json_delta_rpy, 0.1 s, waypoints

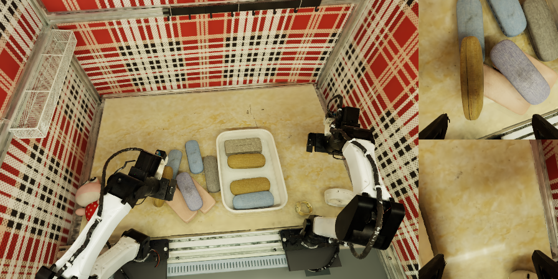R 297 -390 167, 39 -9 -92, -22 -98 0, 92. L 187 208 171, 33 -18 -93, -33 -94 7, 89. Camera -115 46 977, 51 -2 -86, -7 -100 -2

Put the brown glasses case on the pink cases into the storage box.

{"right": {"position": {"x": 0.0, "y": 0.2, "z": 0.3}, "rotation": {"roll": 0.0, "pitch": 0.2, "yaw": 0.1}}, "left": {"position": {"x": 8.4, "y": 15.9, "z": -17.5}, "rotation": {"roll": 3.5, "pitch": 0.0, "yaw": 3.6}}}
